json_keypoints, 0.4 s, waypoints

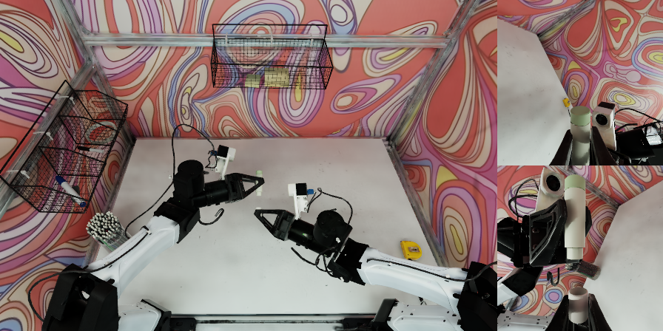R 232 27 250, 48 88 -4, 43 -28 -86, 17. L 302 34 288, 33 -94 -11, -44 -25 86, 17. Camera -119 56 880, 63 0 -78, 0 -100 0
{"right": {"points": [174.4, -77.9, 254.4, 224.1, 32.3, 265.2, 239.8, 22.2, 233.8]}, "left": {"points": [262.8, 146.7, 300.8, 294.3, 29.5, 304.0, 310.5, 38.8, 272.1]}}

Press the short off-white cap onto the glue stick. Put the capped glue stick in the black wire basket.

{"right": {"points": [174.1, -79.0, 255.9, 227.6, 28.8, 259.6, 236.1, 23.3, 242.4]}, "left": {"points": [263.6, 146.5, 299.4, 299.3, 31.6, 294.5, 307.9, 36.7, 277.2]}}
